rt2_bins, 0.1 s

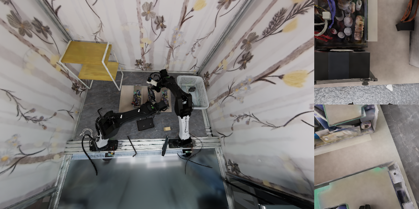R 488 -70 73, 16 60 -78, 96 -27 -1, 0. L 268 -92 67, 34 -15 -93, 2 -99 17, 34. Camera -5 -37 856, 38 -9 -92, -2 -100 8

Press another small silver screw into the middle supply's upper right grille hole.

0 128 128 128 128 128 128 255 128 128 128 129 129 128 164
